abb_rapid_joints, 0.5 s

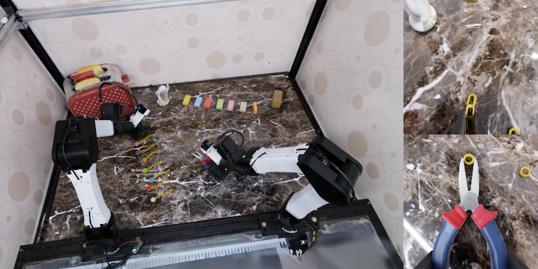R joints 45 84 33 -5 0 -1, 238 -76 26, 40 39 -83, 70 -72 0, 65. L joints 0 122 70 -3 38 42, 476 201 13, 45 -62 -64, -81 -58 0, 9. Camera -178 -2 859, 57 -4 -82, -11 -99 -2
T_ROB_R: MoveAbsJ [44.9,84.5,33.3,-4.6,0.1,-0.6], vmax, fine, tool0;
T_ROB_R: g_MoveTo 65.0;
T_ROB_L: MoveAbsJ [-0.1,122.4,69.9,-2.7,38.4,41.8], vmax, fine, tool0;
T_ROB_L: g_MoveTo 8.8;

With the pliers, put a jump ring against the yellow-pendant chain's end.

T_ROB_R: MoveAbsJ [44.8,82.3,33.4,-3.5,-0.3,-1.2], vmax, fine, tool0;
T_ROB_R: g_MoveTo 24.1;
T_ROB_L: g_MoveTo 3.9;
